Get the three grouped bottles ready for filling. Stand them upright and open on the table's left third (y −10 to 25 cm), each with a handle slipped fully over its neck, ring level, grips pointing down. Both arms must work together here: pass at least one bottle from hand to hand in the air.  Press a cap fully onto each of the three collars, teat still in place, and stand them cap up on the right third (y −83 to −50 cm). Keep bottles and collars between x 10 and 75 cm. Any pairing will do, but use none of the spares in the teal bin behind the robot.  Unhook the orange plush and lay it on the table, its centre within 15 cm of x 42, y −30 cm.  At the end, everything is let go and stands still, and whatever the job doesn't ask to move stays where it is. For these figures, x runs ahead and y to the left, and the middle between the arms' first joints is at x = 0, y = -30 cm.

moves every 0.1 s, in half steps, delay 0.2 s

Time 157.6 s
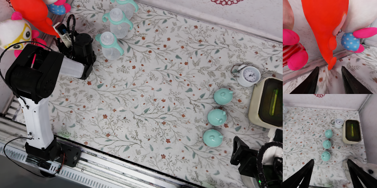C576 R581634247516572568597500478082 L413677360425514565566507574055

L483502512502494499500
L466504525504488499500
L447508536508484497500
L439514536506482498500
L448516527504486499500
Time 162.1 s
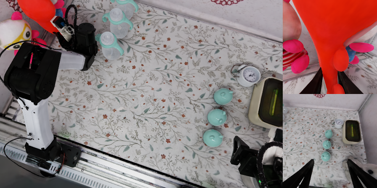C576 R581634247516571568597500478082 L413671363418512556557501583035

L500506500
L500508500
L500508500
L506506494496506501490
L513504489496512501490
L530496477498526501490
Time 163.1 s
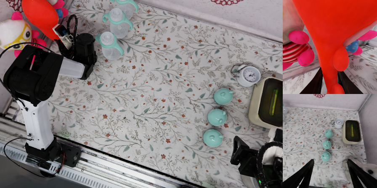C576 R581634247516571568597500478082 L414676355423514563564509576035

L600360433501582515490
L606370423493582534490
L611386412488582551490
L623418410487582566490
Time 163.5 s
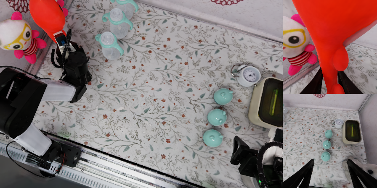C576 R581634247516571568597500478082 L426659342451513586587512548035

L631444408486584575490
L642482421485582584490
L647506429482580589490
L645538449482576593490
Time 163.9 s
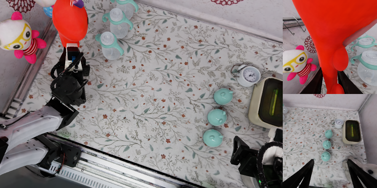C576 R581634247516571568597500478082 L443644327485507599592537511035

L641560461481572596490
L634576478483566597490
L635582491482564595490
L623580501486560587490
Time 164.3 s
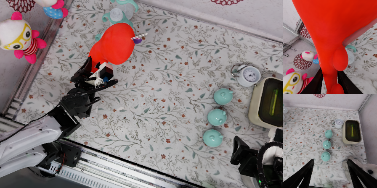C576 R581634247516571568597500478082 L464650318516518597563573476035

L608578505489556578490
L582576503493544558490
L564576501495536540490
L544558497498524520490
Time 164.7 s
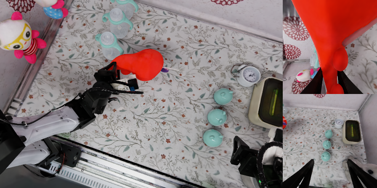C576 R581634247516571568597500478082 L480665319529538588516588456034

L536536500501516504490
L535504505507510491490
L531498504507508489490
L526496502506508492490
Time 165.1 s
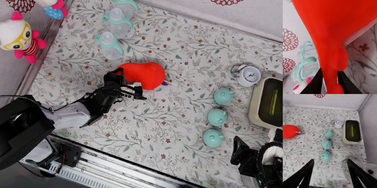C576 R581634247516571568597500478082 L483678318530547583496587452034

L523496498502508493490
L520494497500506494490
L520494497500506494490
L518494498500506494490
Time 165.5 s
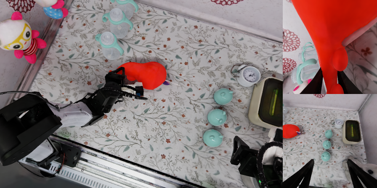C576 R581634247516571568597500478082 L484679319531545584497589454034

L518496498500506494490
L518494498500506494490
L515494499501504496490
L511494500
L507494502
